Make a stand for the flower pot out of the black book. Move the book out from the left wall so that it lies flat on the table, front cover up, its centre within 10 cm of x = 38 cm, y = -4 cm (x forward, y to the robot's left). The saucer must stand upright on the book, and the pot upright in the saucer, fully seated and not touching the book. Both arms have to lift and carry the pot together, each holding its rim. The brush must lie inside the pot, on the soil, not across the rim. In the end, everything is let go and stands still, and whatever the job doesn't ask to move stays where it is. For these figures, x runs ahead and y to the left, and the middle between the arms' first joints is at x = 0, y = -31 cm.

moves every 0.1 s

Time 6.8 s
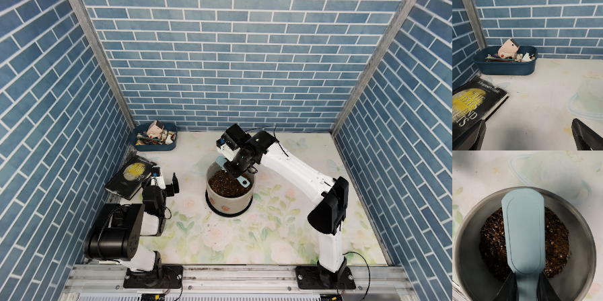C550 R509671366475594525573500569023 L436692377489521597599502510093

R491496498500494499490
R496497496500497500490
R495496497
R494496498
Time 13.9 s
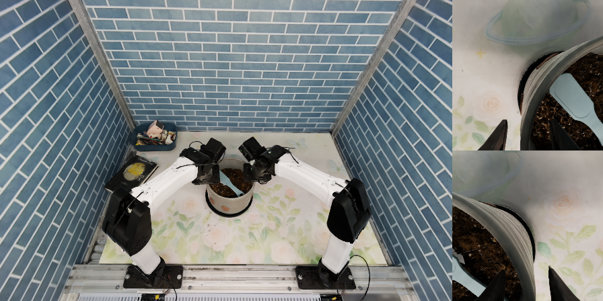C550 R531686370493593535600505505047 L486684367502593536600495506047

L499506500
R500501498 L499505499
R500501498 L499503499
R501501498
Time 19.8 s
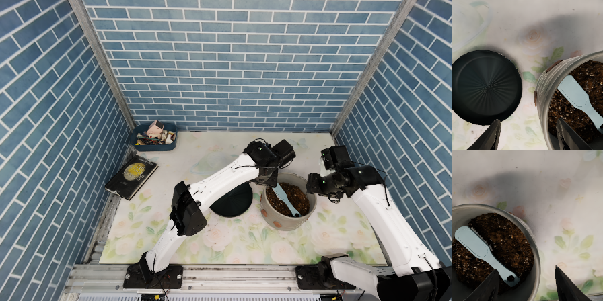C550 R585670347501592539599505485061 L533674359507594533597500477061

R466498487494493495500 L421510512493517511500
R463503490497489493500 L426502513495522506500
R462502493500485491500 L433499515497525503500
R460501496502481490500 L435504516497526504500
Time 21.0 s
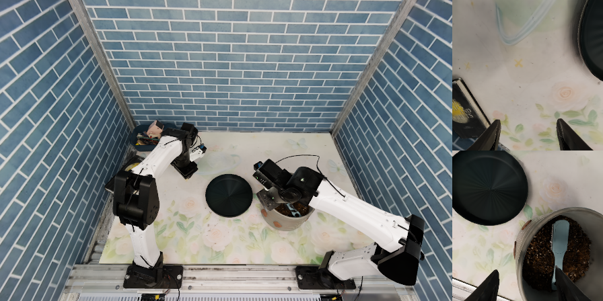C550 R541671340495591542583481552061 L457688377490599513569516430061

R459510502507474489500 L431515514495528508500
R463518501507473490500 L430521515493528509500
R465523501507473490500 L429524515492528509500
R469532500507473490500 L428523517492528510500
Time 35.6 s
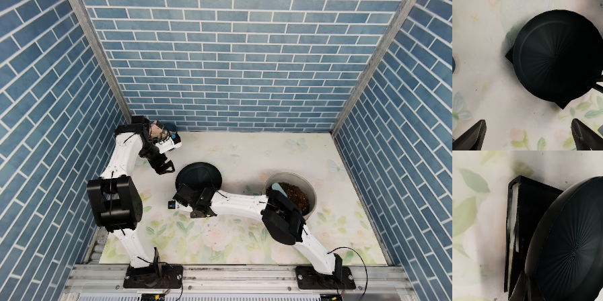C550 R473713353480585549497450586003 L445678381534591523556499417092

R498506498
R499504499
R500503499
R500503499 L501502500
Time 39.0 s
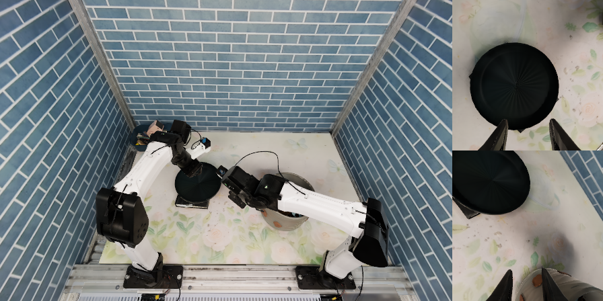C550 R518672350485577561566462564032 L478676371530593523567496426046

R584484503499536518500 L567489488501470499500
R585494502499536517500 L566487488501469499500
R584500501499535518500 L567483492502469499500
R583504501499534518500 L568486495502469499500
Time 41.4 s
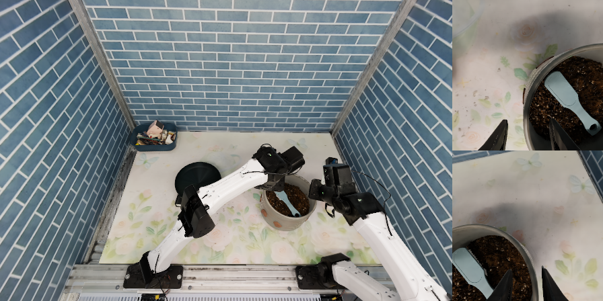C550 R588672351507575565598506482032 L543675355510593535598497481046

L500495499
L500495499
L500495499
R501510498500500500513 L499506498
R502520497500500500513 L499516498
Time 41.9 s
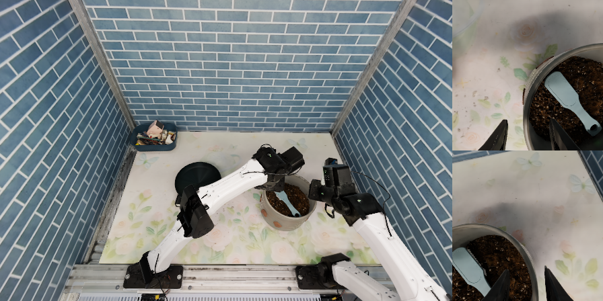C550 R589674351507576565598506482041 L542676354509594534598497481046

R502528497500500500507 L499525498
R501528500 L505526502
R499521504 L508521504502500496500
R499515506 L509516504502500496500
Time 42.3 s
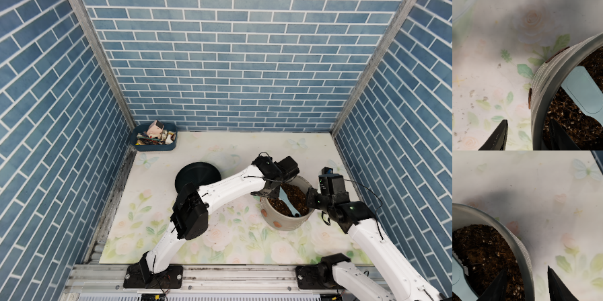C550 R589685348508577563598505481045 L541686353507594533598499481046

R498505506503499501500 L508505504502500495500
R499499506503500501500 L506499503502499496500
R499496505 L505494502501499497500
R500497503 L503494501
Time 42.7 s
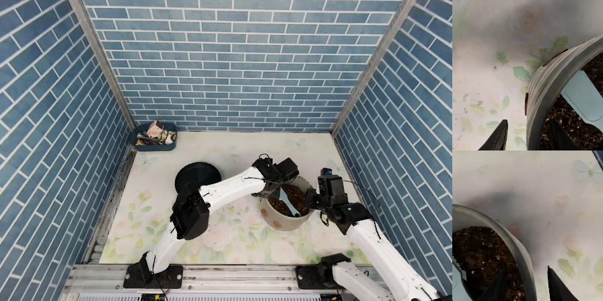C550 R589686349507576564598506482045 L542688354509594534598498481046

R500498502 L502495501
L502495500
L502495500
L501496500
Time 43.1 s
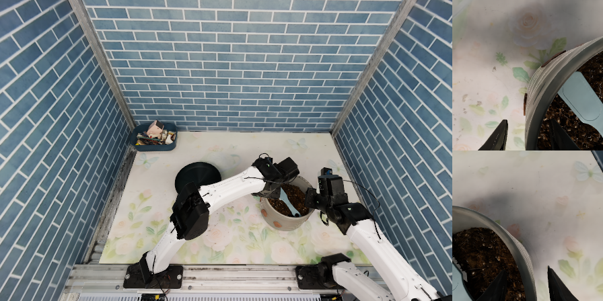C550 R589685350507576565598506482045 L543687354510593535598496482046

L500498500
hold
hold
hold
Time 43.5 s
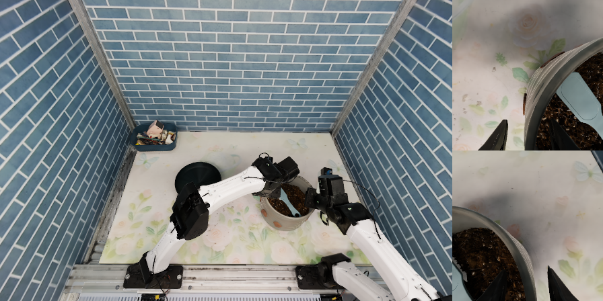C550 R589685350507576565598506482045 L543687354510593535598496482046

hold
hold
R500500500500500500460 L500500500500501499460
R500500500500500500460 L500500500500501499460
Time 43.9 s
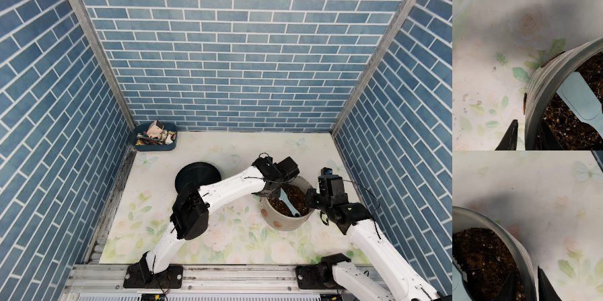C550 R589685350507576565598506483018 L542687355509593535598497482017

R500500500500500500476 L501500499500501500475
R501499501501502501488 L503500497499500499490
R501499501501502501488 L502500497499500499490
R500499501501502501488 L502500498499500498490
R500485502 L502486498
R499471502 L501472498
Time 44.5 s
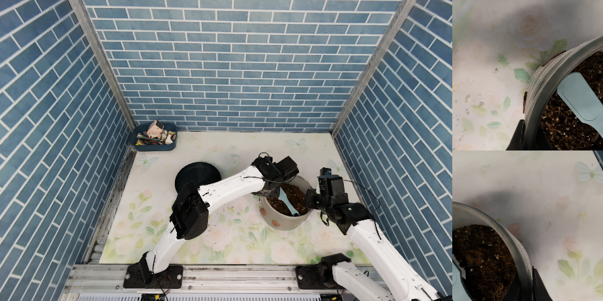C550 R588685349506577564599505484012 L542686354509594534598498482010

R489458507501500501490 L489458502500498499490
R479447514503499500490 L480448507502497498490
R463451524505498500490 L463453513504495498490
R449458529506496500490 L449459516504493498490
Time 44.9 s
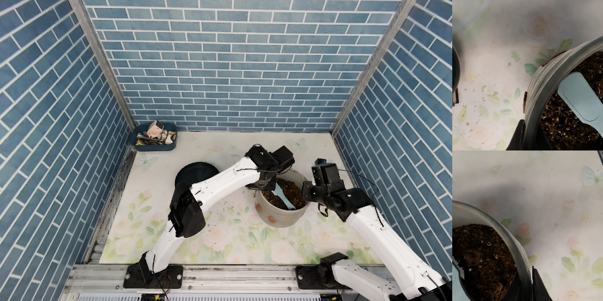C550 R580676352504580560599503489012 L533677355506595530599498486010

R440462534507496502490 L440464518505492497490
R439463535508496502490 L440466520506492497490
R440464536509496501490 L442468521507493496490
R442465537509497501490 L444470522508493495490
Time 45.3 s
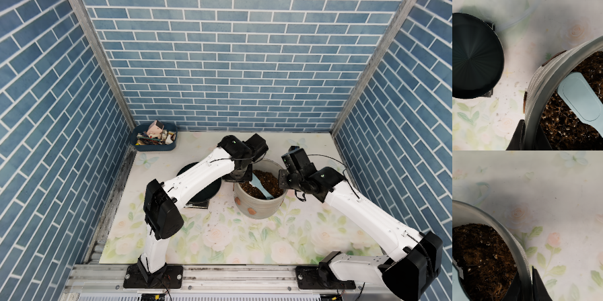C550 R558671361497581559600505499012 L511670359501595530600500496010

R441470537509497501490 L444475522507493495490
R440474537508497501490 L444478522507494495490
R440478537508497501490 L444482523507494495490
R440480538509497501490 L444485523508494495490
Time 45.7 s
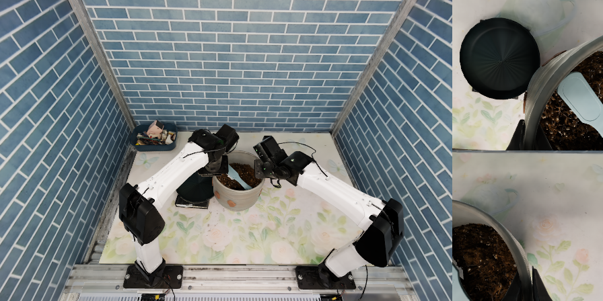C550 R536669371491581558599505509012 L490669364497596529600501507010

R440482538509497501490 L445486523508494495490
R440482538509497501490 L445486524508494496490
R439482539509497501490 L444486525508494496490
R438483538508496501490 L444487524508493496490
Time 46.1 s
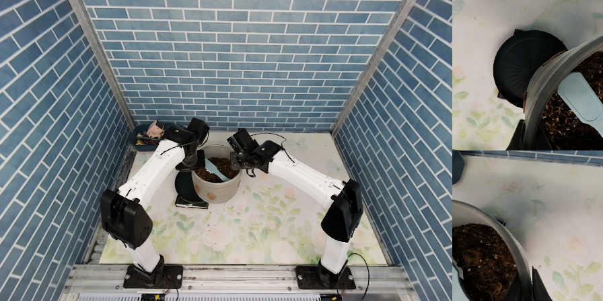C550 R514670381485580558598505518012 L469669370494595530599501516010

R443484535507496501490 L449488521508494496490
R447485532507497501490 L453488519507494496490
R461485525507499501490 L466487515507496496490
R473485519506500501490 L477487513507497496490
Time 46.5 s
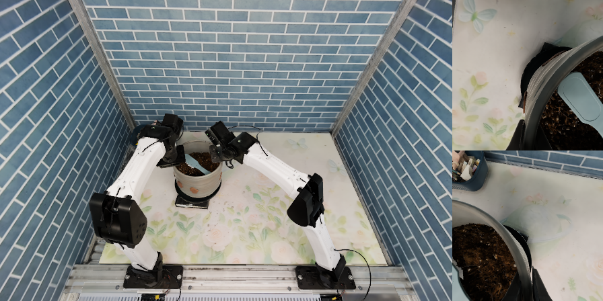C550 R497670389480579558596506526012 L452669374491595531597502523010

R489485513506502501490 L492488509506499495490
R497485509506503500490 L501488507506500495490
R502486507506503501490 L505488507506501495490
R502486507506503501490 L505488507506501495490
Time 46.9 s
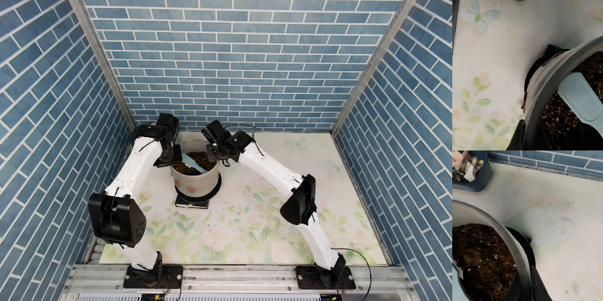C550 R494670390480579557596505527012 L449669375491595530597501524010

R501486508506503501490 L505487507506500496490
R501486508506503501490 L505487507506501496490
R501486507506503501490 L505488507506501496490
R500487507505503502490 L504488506506500496490
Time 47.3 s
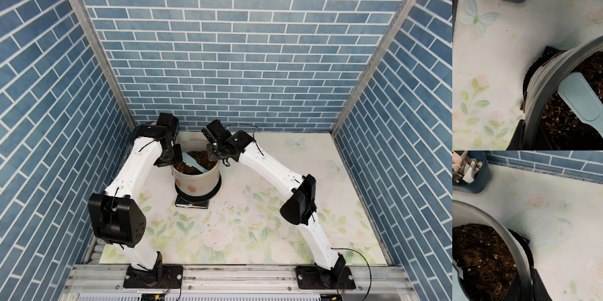C550 R494669390481579558596504526012 L450669376492595532597500524010

R499490506504502502490 L504489504505500497490
R498492505503502502490 L504491502504500497490
R498496504502502502490 L503494502502500497490
R498500504501502502490 L503496501
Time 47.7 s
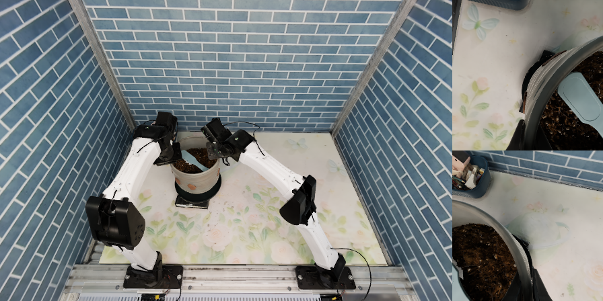C550 R494666391481577561597503526012 L449667376493593535597498524010

R498502503500502503490 L504498501
R498502503 L504498501
R499502503 L504499501
R499503502 L503499500
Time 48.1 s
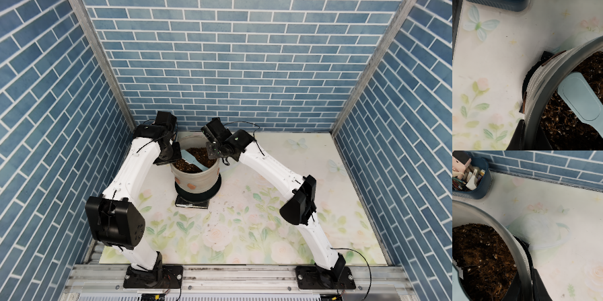C550 R494666391481576562596503526012 L449666377493593536597498524010

R499503502 L504500500
R500503502 L504500500
R500503502 L504501500
R500503501 L504501500
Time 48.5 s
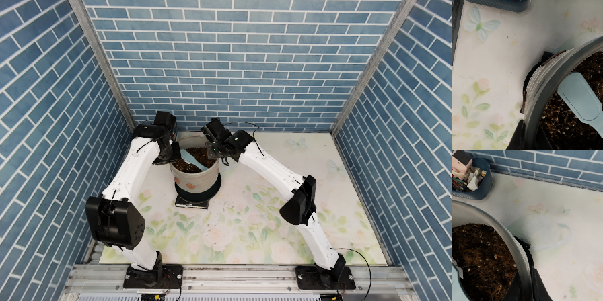C550 R493666391480576562596504526012 L449666377493593536597498524010

R501502501 L505501500
R502502501 L505501500
R502501501 L505500500
R502500502 L505499501
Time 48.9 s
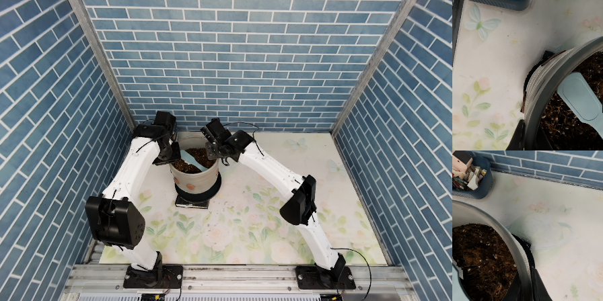C550 R493667391480576561596504526012 L448666377493593535597499524011

R502500502 L506499501
R502500502 L505499501
R501506500500501498490 L504510499500500495490
R500513499500501495490 L503520498500500493490
R500522498500501495490 L504529497500500493490
R500527498500501496490 L504533496500500493490
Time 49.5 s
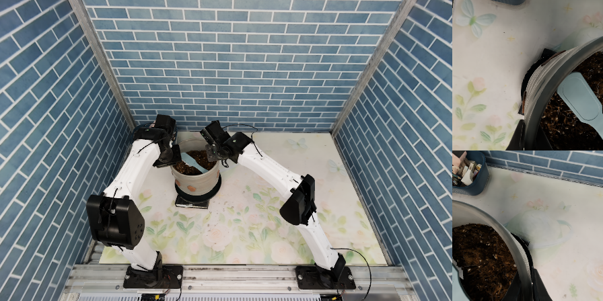C550 R494670391482577561597502526012 L449671377496594534597496523011

R499523499 L502527496501499496490
R499513499 L503516497503499496490
R500506501504501499490 L504510498504499496490
R500504501504500499490 L503508498504499496490
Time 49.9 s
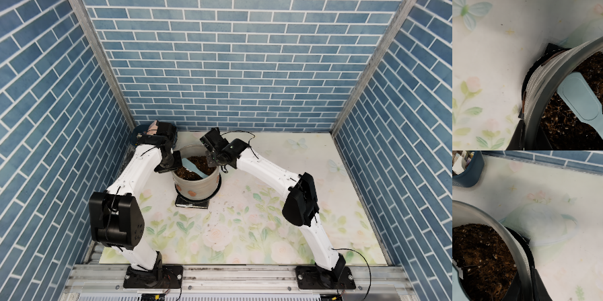C550 R493679390483579559597503525012 L449679376496595532597496523011

R501506501503500498490 L503510498504499496490
R500510500 L503514497502499496490
R500509499 L503513496501499497490
R500509499 L503512496500499497490
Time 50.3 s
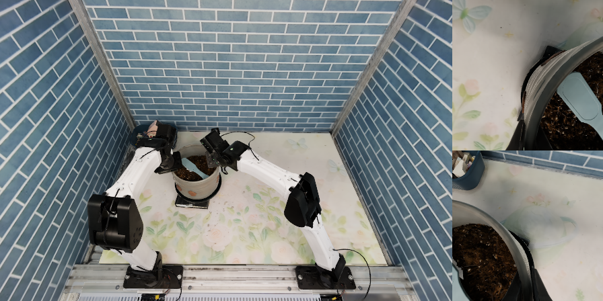C550 R493679390483577562597502525012 L449680376497594535597495523011

R500509500 L503512496500499497490
R500509500 L503512496500499497490
R500509500 L503511496500499497490
R500510499 L503511496499499497490
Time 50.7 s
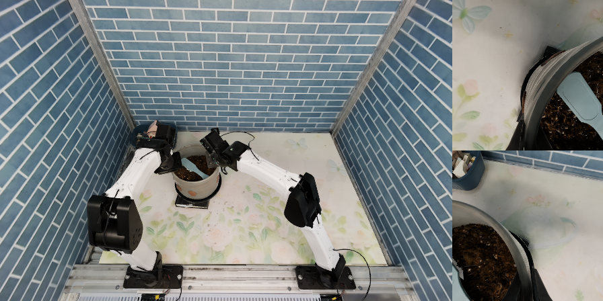C550 R493679390483576562597501526012 L448680376497593536597494524011

R501510499 L503511496
R501510500 L504510497
R501510500 L504510497
R502510500 L504510498
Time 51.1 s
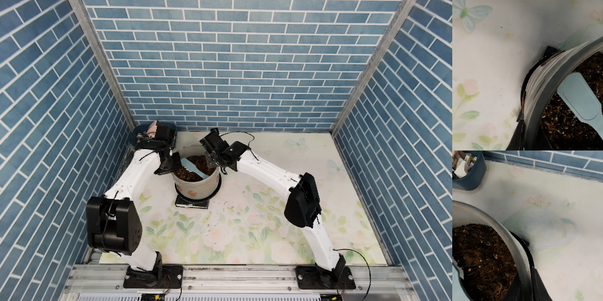C550 R493679390482576562597501526012 L448680376497593537597493524011

R502510500 L504510498
R502511500 L504510498
R502511500 L504510498
R502511500 L504510498
R502511500 L504510498
R502511500 L504510498
R502511500 L504510498
R502510500498501499540 L504510498498500498540
R502511500498501499540 L504510498498500498540
R502511496497498496538 L499511496497502503540
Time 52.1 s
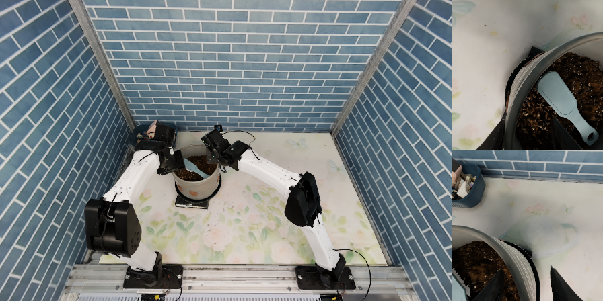C550 R493677394481572567598509517050 L453679377508591540595481525049

R503518485494492489511 L485517494494502512513
R504520482493490486506 L481517495494502514506
R503520482493489486500 L478517494494501515500
R503517483493490487500 L478516495494500515500
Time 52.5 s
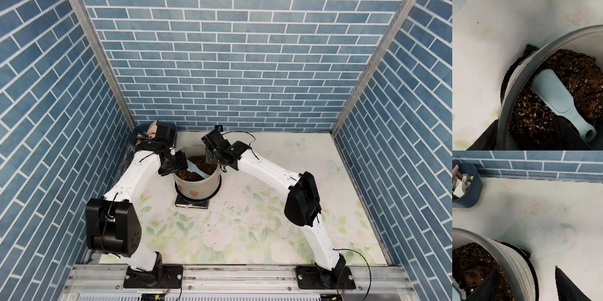C550 R494678395482572567598509516061 L455679377511591539595478523061

R503513485494491490500 L478513495495499514500
R504490489497494493500 L480488497497497512500
R503467494500496496500 L482464499500497510500
R509451490 L481444495502496508500
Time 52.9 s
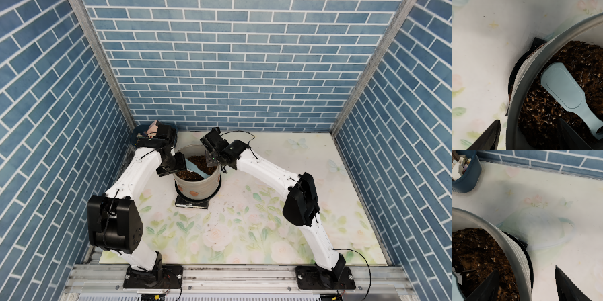C550 R494677392484576563597502523061 L453677375507594534597485521061

R516443485 L479435489503496507500
R530459472 L470453468500496507500
R540463463499501499500 L463469453499496506500
R538462466 L463481452499496506500
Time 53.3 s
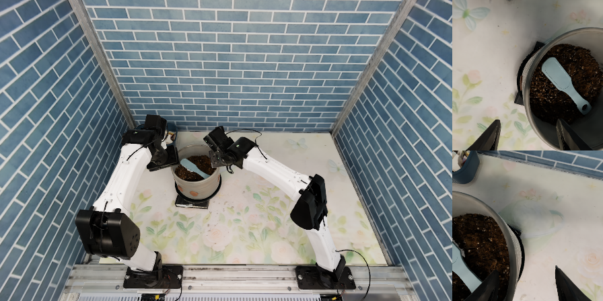C550 R501671384487579559597498525061 L448664368505593535597487522061

R529461475503501504500 L470486460499497505500
R516470488504501505500 L482492478500498505500
R509481495503502504500 L487497489500498504500
R503486499503502504500 L490497495500498504500
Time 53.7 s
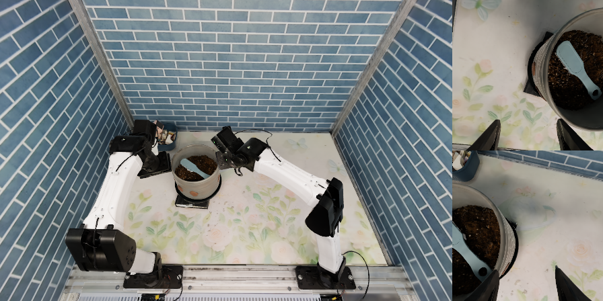C550 R506666379486579560597498525061 L444663361504594534597488522061

R502484500503502504500 L490495497501497504500
R502484500503502504500 L490494498502497504500
R502484500503502504500 L490493499503497504500
R502484500503502504500 L491493500503497503500
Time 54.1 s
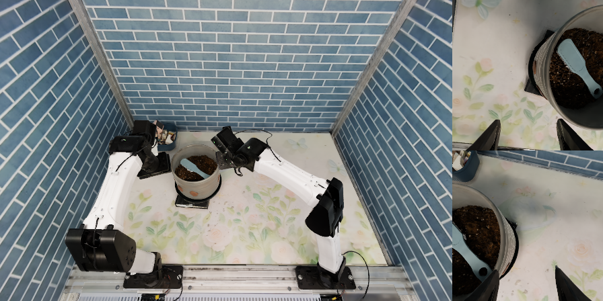C550 R506666379486579560597499525061 L443662361503594533597489522061

R502485500503501504500 L492494500502497503500
R502488501502501503500 L495496500502498502500
R501493501 L497497501
L498497501
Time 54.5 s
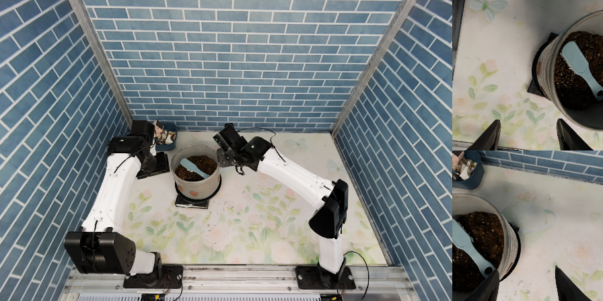C550 R506661379483577562597502524061 L442662360501594535597491523061

R500503501 L499498501
R500503501
R501502502 L501499501
R500502501
R500502501
R500502501
R500502501
R500502501
R500503501
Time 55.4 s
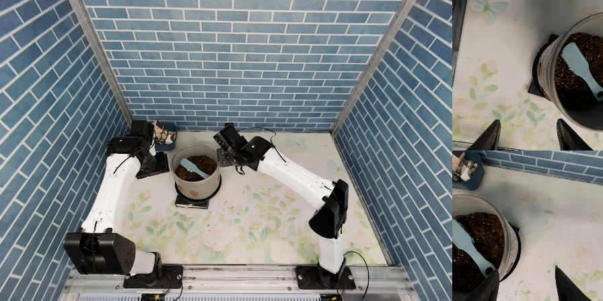C550 R506661379483577562597502524061 L441661360500594535597491524061

R500504501
R501505501
R500504501
R500504501
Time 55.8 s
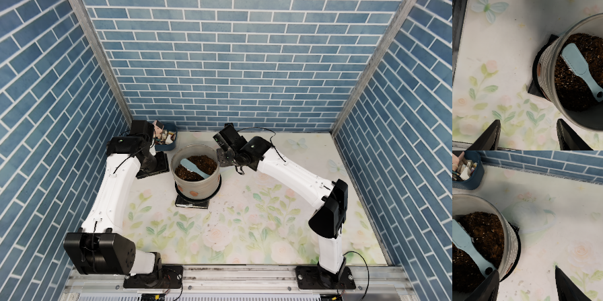C550 R506661379484577562597502524061 L441661361500594535597491524061

R500503500
hold
hold
hold
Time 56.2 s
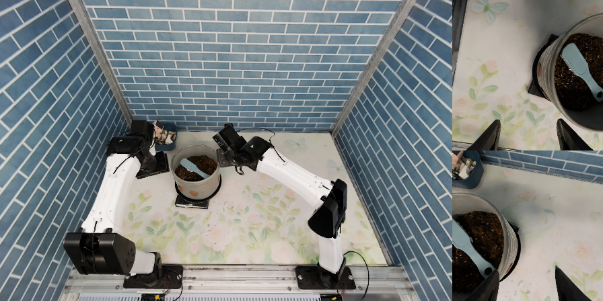C550 R506662379484577562597501524061 L441661361500594535597491524061

hold
hold
hold
hold
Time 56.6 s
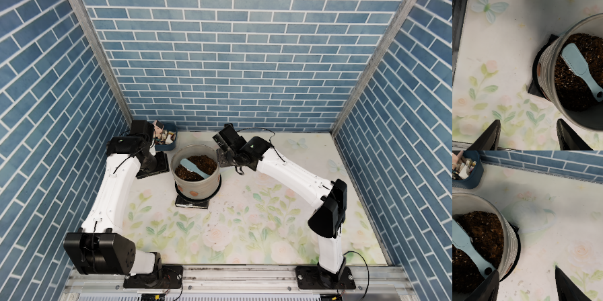C550 R506662379484577562597501524061 L441661361500593535597491524061

hold
hold
hold
hold
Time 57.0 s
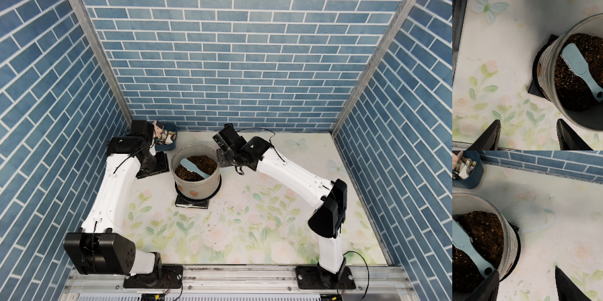C550 R506662379484577562597501524061 L441661361500593535597491524061

hold
hold
hold
hold
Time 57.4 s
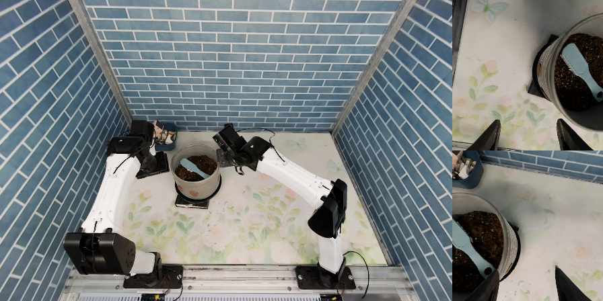C550 R506662379484577562597501524061 L441661361500593535597491524061

done
